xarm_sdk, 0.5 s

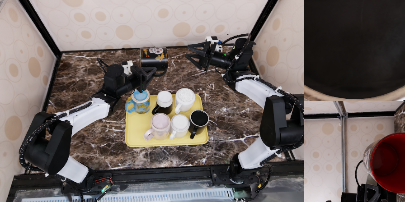R 422 -135 296, 42 91 1, -3 3 -100, 46. L 380 12 238, 57 -81 -14, 17 -5 98, 14. Camera -111 33 837, 51 -1 -86, -5 -100 -2
right.set_servo_cartesian([422.4, -135.0, 295.8, -89.5, 2.3, -24.8])
right.set_gripper_position(423)
left.set_servo_cartesian([379.9, 11.7, 237.5, 98.0, 6.3, 36.3])
left.set_gripper_position(129)

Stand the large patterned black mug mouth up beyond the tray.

right.set_servo_cartesian([422.5, -135.0, 296.0, -89.5, 2.3, -24.8])
right.set_gripper_position(415)
left.set_servo_cartesian([379.5, 11.3, 256.2, 94.0, 4.0, 35.9])
left.set_gripper_position(0)
